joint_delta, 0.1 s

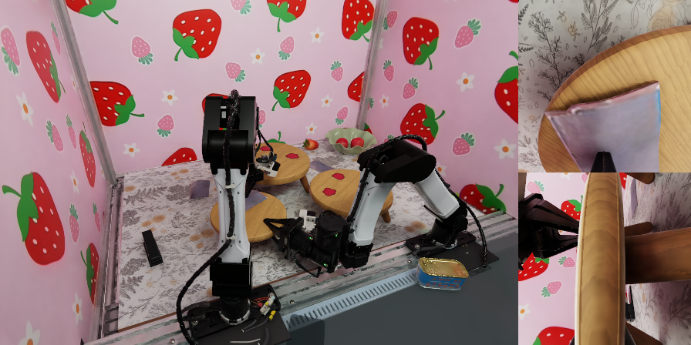R joints 88 134 54 82 57 88, 159 159 85, 86 51 2, 1 1 -100, 19. L joints -24 103 83 -76 -2 54, 281 185 113, -7 6 -100, -98 -21 6, 0. Camera -410 397 612, 81 -30 -51, -35 -94 -1

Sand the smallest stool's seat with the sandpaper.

R501495492483491515481 L505501497506525503500
